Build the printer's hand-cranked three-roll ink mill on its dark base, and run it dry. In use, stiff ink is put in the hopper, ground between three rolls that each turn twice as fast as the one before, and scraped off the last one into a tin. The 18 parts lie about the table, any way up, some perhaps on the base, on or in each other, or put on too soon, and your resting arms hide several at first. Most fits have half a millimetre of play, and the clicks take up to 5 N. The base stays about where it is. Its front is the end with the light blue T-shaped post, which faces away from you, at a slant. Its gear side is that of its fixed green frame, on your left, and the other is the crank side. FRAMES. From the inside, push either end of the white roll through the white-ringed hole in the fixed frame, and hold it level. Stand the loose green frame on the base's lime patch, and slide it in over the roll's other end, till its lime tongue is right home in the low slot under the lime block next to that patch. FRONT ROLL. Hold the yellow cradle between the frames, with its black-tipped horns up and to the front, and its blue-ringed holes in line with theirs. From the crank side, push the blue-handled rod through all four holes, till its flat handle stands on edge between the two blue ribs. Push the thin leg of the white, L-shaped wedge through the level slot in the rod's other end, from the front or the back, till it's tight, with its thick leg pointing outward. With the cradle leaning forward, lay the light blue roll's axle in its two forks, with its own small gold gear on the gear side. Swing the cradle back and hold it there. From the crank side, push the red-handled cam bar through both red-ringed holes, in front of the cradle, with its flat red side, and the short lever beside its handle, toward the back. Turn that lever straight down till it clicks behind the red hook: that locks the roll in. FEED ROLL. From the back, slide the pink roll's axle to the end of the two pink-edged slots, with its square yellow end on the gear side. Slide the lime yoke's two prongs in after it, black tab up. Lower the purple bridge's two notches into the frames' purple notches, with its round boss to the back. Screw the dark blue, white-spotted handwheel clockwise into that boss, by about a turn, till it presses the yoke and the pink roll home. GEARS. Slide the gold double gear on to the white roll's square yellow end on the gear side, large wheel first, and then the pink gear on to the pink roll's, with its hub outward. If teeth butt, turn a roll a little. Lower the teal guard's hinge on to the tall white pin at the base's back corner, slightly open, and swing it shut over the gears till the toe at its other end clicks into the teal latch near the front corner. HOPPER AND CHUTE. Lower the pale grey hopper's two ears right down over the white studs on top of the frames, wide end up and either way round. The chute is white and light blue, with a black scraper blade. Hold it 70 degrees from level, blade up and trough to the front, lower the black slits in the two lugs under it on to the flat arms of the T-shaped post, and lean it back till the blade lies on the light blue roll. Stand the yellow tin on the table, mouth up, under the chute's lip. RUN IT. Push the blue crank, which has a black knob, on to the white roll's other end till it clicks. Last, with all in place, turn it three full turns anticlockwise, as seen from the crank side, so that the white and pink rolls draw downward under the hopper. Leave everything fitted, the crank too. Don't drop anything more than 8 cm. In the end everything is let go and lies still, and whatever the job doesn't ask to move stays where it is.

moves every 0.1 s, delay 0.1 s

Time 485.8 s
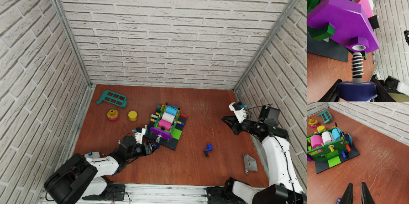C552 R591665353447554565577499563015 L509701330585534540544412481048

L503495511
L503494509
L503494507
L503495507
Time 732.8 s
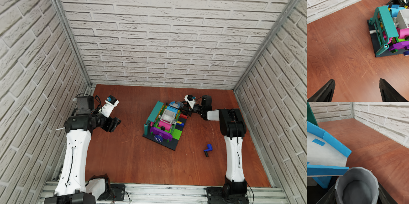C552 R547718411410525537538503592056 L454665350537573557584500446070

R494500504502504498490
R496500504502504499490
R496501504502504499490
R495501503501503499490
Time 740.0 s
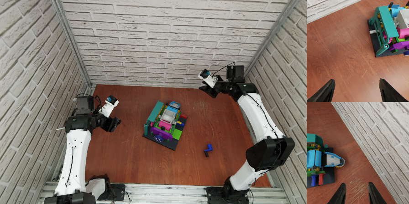C552 R566650395451560564553462576036 L454665350537573557584500446070

R494512455486505499500
R495501463491504500500
R497499464492505500500
R497501463492505500500
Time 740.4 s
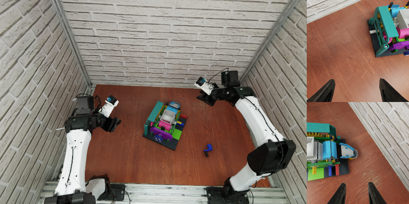C552 R563658385454570554553473580036 L454665350537573557584500446070

R495508457489504499500
R496502465492504500500
R498503466492504500500
R499506465491504499500
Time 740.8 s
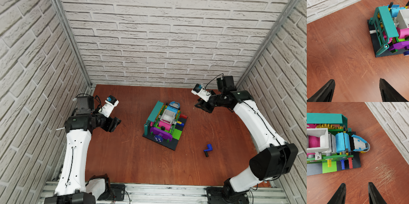C552 R561665375455577545553483583036 L454665350537573557584500446070

R497511459489504499500
R498504467492504499500
R499504466492504499500
R500505465492504499500
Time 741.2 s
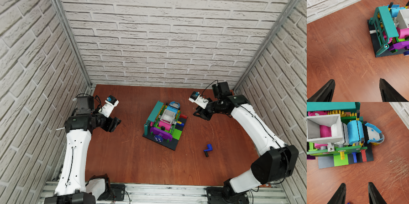C552 R559672366457583534553493584036 L454665350537573557584500446070

R500511458489504499500
R501505467492504499500
R502504467492505498500
R503506465492505497500
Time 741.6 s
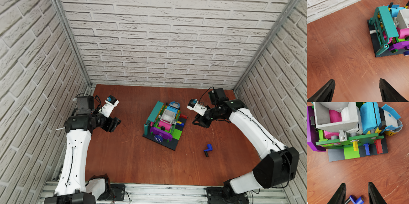C552 R558679357459588524554502584036 L454665350537573557584500446070

R504511457489505497500
R504505466492505497500
R506505467492505497500
R507507465491506496500
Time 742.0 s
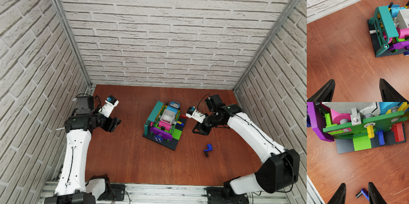C552 R558686347462592514555511583036 L454665350537573557584500446070

R509512457489506494500
R508506465492506495500
R510505466492507494500
R512506465491508493500
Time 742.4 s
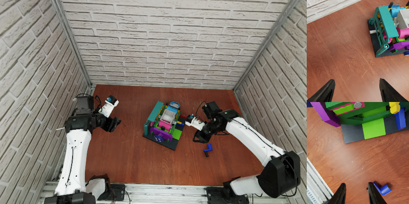C552 R559691337466594504557517580036 L454665350537573557584500446070

R514511459489508492500
R518513457488510490500
R521513457488511488500
R520508464491511489500
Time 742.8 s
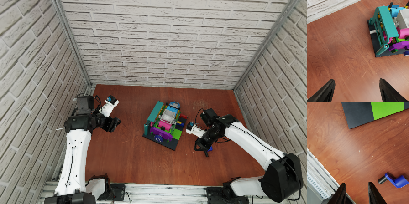C552 R562698326474596493564523574036 L454665350537573557584500446070

R522506469493514487500
R526506473494517484500
R527503484497520483500
R528501494500523482500
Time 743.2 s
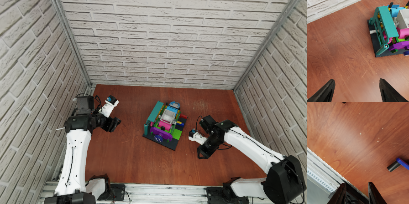C552 R567703317484598485574521564036 L454665350537573557584500446070

R527496507505525483500
R527494515507526484500
R526495520509526484500
R525495524511526485500
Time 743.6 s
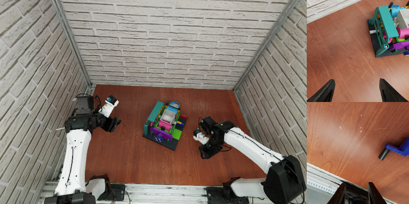C552 R573704319496599488588509548036 L454665350537573557584500446070

R522502526512524486500
R520506526513522489500
R517508522512519490500
R513511513509514493500
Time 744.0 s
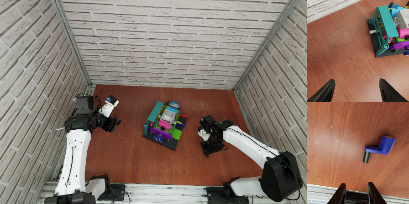C552 R578707325506600495596496529036 L454665350537573557584500446070

R510510507506509495500
R508509504505506496500
R507506503504505497500
R506505502504504497500
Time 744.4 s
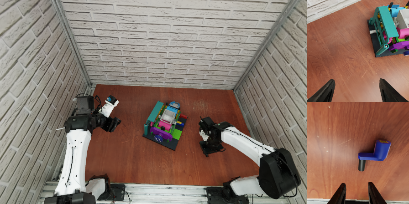C552 R579712326509600498597492522036 L454665350537573557584500446070

R506504502504504498500
R506504501504503498500
R506504501503503498500
R505501502503503497500
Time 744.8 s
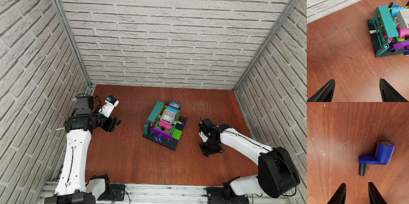C552 R579715326509600499597491521036 L454665350537573557584500446070

R505498502503503497500
R505496501503503497500
R506495501503503498500
R506495500502503498500
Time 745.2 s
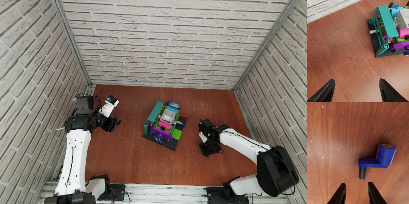C552 R579717327509600499597491521036 L454665350537573557584500446070

R506495500502503497500
R505494499502502498500
R504495499
R503495499
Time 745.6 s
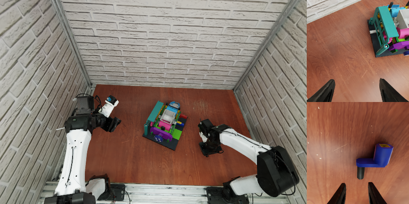C552 R580716327511599500598489519036 L454665350537573557584500446070

R502497498
R501499498
hold
hold
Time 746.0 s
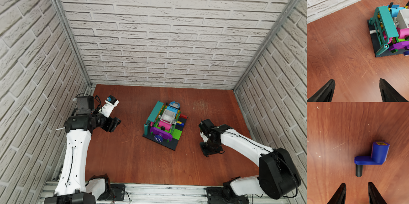C552 R581715327511599501598489519036 L454665350537573557584500446070

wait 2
R502511501
R504522502500501501500
R504527503
R501525506
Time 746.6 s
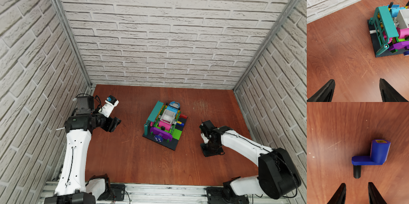C552 R582717326512599500598489517036 L454665350537573557584500446070

R497520508501498502500
R496515508502497502500
R496511507501497502500
R496507505
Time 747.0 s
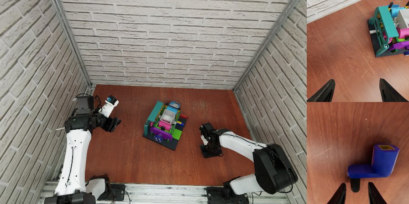C552 R583724326512599500598489516036 L454665350537573557584500446070

R497505504
R497505503
R497505502
R497504502
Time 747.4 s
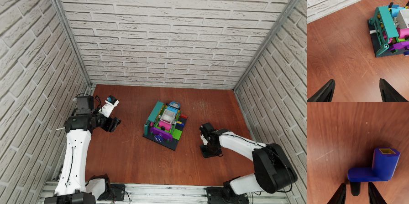C552 R583724327511599501598489517036 L454665350537573557584500446070

R497504501
R497502501
R498501501
hold
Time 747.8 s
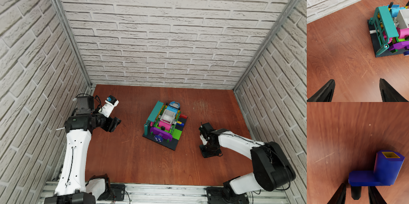C552 R583725327511599501598489518036 L454665350537573557584500446070

R498500501500500501470
R498500501500501501470
R499499500500501500486
R500499500500501500494
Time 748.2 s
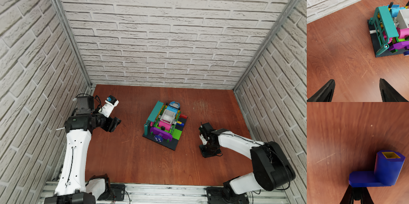C552 R583725327511599500598489518013 L454665350537573557584500446070

R500499500500501500494
R500499500500500500494
R500495500
R500491500
R500481500
R500472501
R500475502
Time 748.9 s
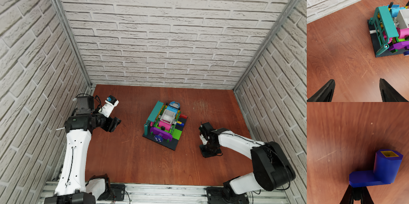C552 R583724327511599499598490518013 L454665350537573557584500446070

R501482500
R502491497
R502494497
R502494499
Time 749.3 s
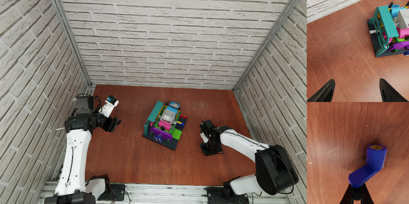C552 R582720327510599500598490518013 L454665350537573557584500446070

R501494500
R501495501
R500496502
R500498502
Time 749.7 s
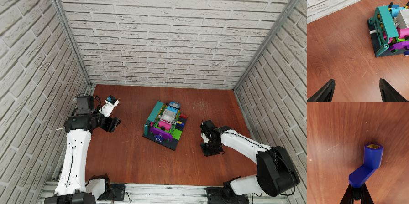C552 R583719327510599499598490518013 L454665350537573557584500446070

R500499502
hold
hold
R497488505502498501490
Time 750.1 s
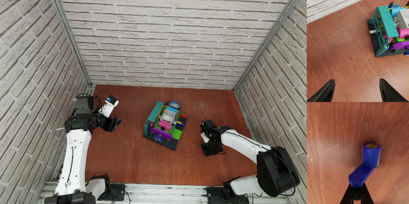C552 R583719327510599500598490518013 L454665350537573557584500446070

R494476508503496503490
R486471517505490506490
R480473521506484509490
R477480521506480510490
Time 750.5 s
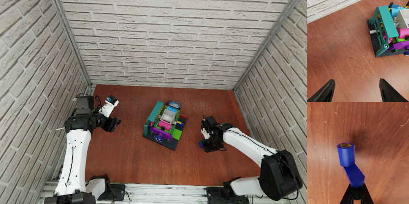C552 R580711332507600506597492522013 L454665350537573557584500446070

R475483521506478511490
R474482523508477511490
R472481526510476511490
R471480528511475511490
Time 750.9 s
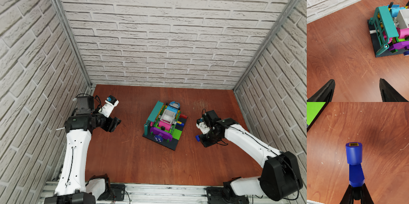C552 R574705338496599513592499539013 L454665350537573557584500446070

R471479529512475511490
R471478529514475511490
R470479528514475510490
R471479528514475509490 L505493504501502499500
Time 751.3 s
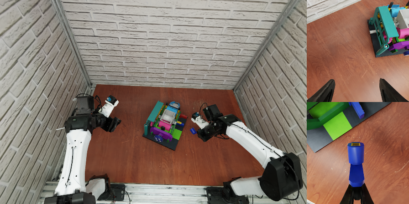C552 R567697345483596522581501559013 L454665350537573557584500446070

R471477529515476509490 L511485508503505497500
R473479527515478508490 L522481516504507495471
R475482523514480507490 L532480521506510492471
R478484520512482506490 L538482524506511491485
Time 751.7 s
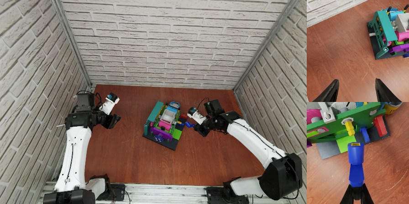C552 R561690352471591530567497574013 L457663353539572557582500443050

R478483520513482506490 L540482525506510490500
R478482521513483506490 L541479526507510490500
R478483520513483506490 L542478525508510489500
R479481520513483505490 L543479523507510489500
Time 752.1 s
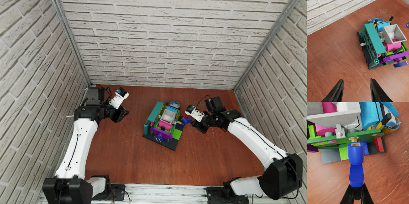C552 R557684356463586535556490583013 L468660360550567554575496434042

R479481520514483505490 L545480521507510489500
R479480519514484505490 L546480519506510489500
R479480519514484505490 L547480517506510489500
R479480518515484505490 L548480515505510488500
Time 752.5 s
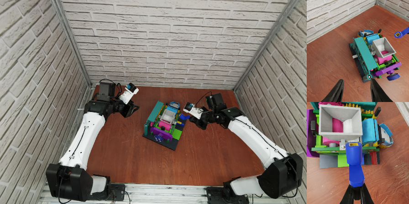C552 R553678359456581539544482588013 L481657365561561551568493427042

R479480518515484505490 L548480514505510488500
R479479517515484505490 L549481511505510489500
R479477517516484504490 L549482510505510489500
R479477517516485504490 L549483508504510489500
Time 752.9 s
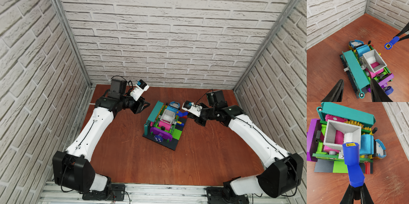C552 R549672362449575542533472590013 L495655369570555545560489420042

R480478517516485504490 L548485507504509490500
R481481516514486504490 L544487506503508491500
R482483515513487504490 L539487505503507491500
R483485513512488504490 L533488505503506492500
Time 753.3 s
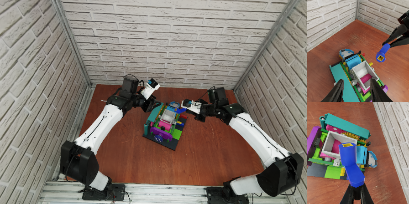C552 R546666365443569545523461589013 L509654370578549539552486415042

R485489511510491503490 L524488504503504493500
R485492511508492503490 L521490504503503495500
R485495512507493503490 L518492505503502496500
R485496512506494503490 L517494506503502496500
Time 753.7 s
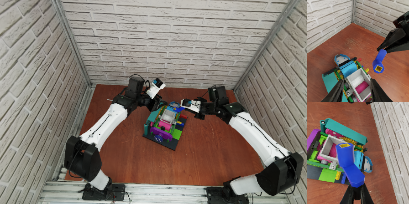C552 R544664367440566546518455588013 L516654371581546537548485414042

R485497511506494503490 L515496506502502497500
R484496511506495504490 L514496506502501497500
R484495510506495504490 L514496505502501497500
R484495510506495504490 L514495505503501497500
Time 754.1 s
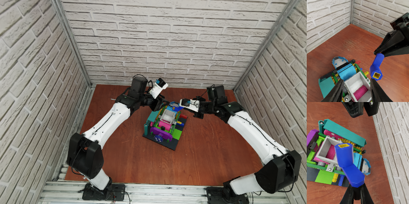C552 R543664368439564546516453587013 L519655372582545536547484413042

R485496509505495503490 L512495505503500498500
R487497509504495503490 L509495505503500498500
R488497508504496503490 L506494505503500498500
R489497507504496503490 L505493505503500498500
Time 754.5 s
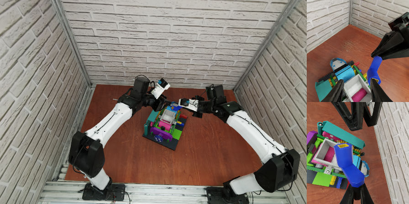C552 R541663369438563547515451586013 L521655372582545535546484413042

R490498506503496503490 L505494504
R490498506503496503490 L505494504
R491499505502497503490 L504495503
R494498504502498502490 L503496502
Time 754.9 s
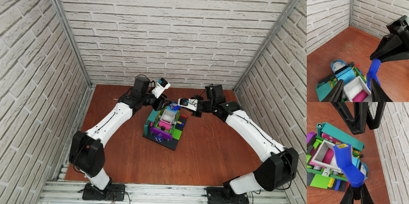C552 R540663370436562546514450586013 L522655373583543536546485413042

R496497502 L501498501
R499498501
hold
hold
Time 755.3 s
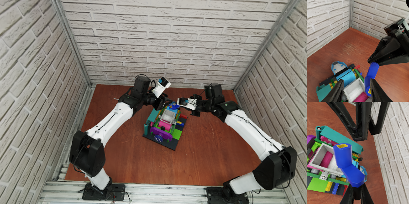C552 R538662371435560546513449585013 L522654373583542536546485412042

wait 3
R502499506503500500490 L499501499496496499500
R504497512507499500490 L497501499493493498500
R507493521512498500490 L498502500488488496500
R508490528516498501490 L498502501485484495500
